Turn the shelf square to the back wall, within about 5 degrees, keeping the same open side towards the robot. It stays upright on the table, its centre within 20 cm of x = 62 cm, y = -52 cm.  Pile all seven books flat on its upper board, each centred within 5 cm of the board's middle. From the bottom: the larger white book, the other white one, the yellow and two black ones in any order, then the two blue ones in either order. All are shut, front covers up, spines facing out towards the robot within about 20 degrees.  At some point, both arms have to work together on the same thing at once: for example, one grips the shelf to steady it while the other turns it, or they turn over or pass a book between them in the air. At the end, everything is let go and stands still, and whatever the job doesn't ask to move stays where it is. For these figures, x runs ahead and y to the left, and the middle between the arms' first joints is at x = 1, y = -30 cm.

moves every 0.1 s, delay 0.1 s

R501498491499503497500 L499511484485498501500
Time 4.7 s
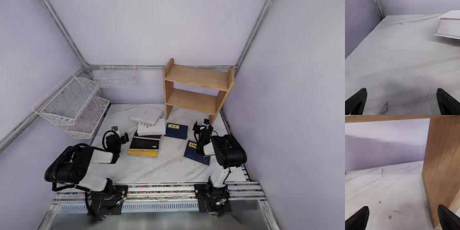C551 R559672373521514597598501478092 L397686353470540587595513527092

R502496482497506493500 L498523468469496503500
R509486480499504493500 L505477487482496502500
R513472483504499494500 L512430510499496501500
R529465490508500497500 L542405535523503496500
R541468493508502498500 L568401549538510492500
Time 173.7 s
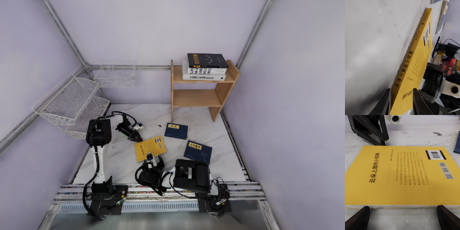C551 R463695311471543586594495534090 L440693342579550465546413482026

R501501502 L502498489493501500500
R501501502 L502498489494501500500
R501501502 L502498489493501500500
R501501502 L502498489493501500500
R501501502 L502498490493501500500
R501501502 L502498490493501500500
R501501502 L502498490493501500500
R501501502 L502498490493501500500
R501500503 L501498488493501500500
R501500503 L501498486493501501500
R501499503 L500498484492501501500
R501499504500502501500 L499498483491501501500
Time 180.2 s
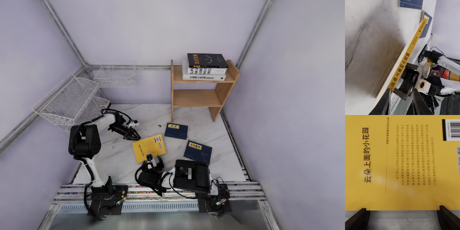C551 R462695310470543585594496535090 L442671335584549478549413491026

R501500502 L501504494503496507500
R501500503 L501505494503497507500
L499502504509496506500
R499499496 L495496516517494505500
R498499496 L494495518521496504500
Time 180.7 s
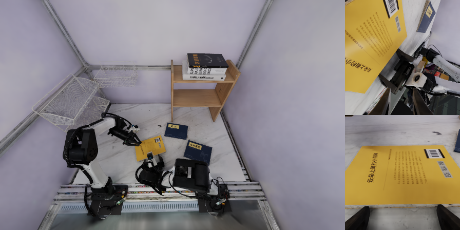C551 R463695312471543586594497533090 L445670325583549474552415506026

R498499496 L494497519522498504500
R499499498 L494501523522500503500
R499499498 L494504526521500503500
R499499498 L494505528521500503500
R499499498 L494505528521500503500
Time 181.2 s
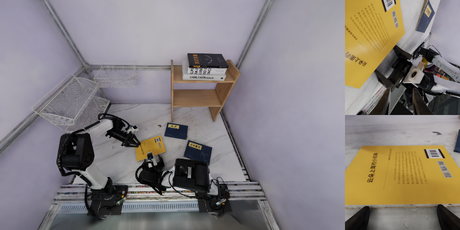C551 R463695312471543586594497533090 L445667322583550476553415506026

R500499498 L494505528521500503500
L494505528521500503500
L494504527520500502500
L496503525518500501500
L497503522515500501500
L498502520513500500500
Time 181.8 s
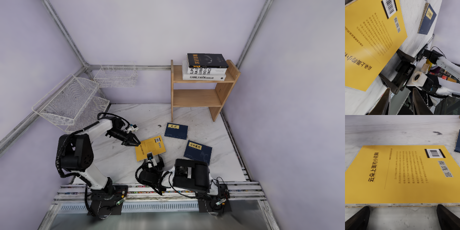C551 R463695312471543586594496534090 L444668324582554479555417499026

L499500516510500500500
L500499512508500499500
L500500508505500499500
L500500504
hold
